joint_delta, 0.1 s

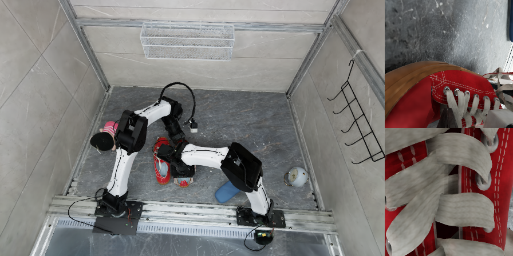R joints 65 117 81 -54 4 59, 168 35 29, 7 -1 -100, 10 -100 2, 40. L joints -25 133 104 -82 37 43, 297 53 58, -50 -43 -75, -70 -32 64, 0. Camera -174 -27 938, 56 3 -83, 6 -100 0

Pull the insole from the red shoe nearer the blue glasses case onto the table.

R497521477545504502460 L496502485521484500501
